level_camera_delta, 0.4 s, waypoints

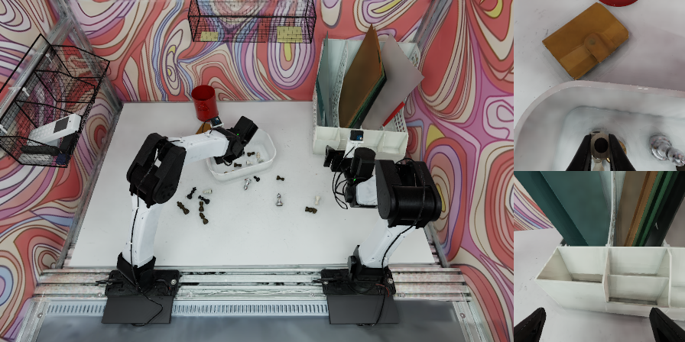R 277 782 610, -6 32 94, 99 11 3, 90. L -130 825 639, -30 77 56, 88 0 47, 17. Camera 879, -1 83 56, 100 1 0

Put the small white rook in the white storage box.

R500500500 L497500504503499502494
